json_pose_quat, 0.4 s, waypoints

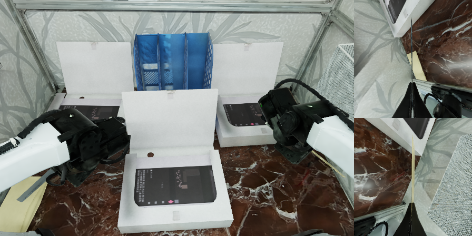R 253 -356 202, 33 -62 -71, 38 -60 70, 1. L 192 288 198, 33 61 -72, -36 -62 -69, 1. Camera -117 -1 707, 68 -1 -73, 0 -100 1
{"right": {"position": [0.253, -0.356, 0.202], "rotation": [0.370, 0.891, 0.249, 0.083], "gripper": 0.001}, "left": {"position": [0.192, 0.288, 0.198], "rotation": [0.363, -0.897, 0.238, -0.086], "gripper": 0.001}}

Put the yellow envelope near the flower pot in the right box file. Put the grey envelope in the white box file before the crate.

{"right": {"position": [0.346, -0.342, 0.205], "rotation": [0.346, 0.819, 0.427, 0.165], "gripper": 0.000}, "left": {"position": [0.195, 0.195, 0.208], "rotation": [0.357, -0.836, 0.385, -0.157], "gripper": 0.000}}
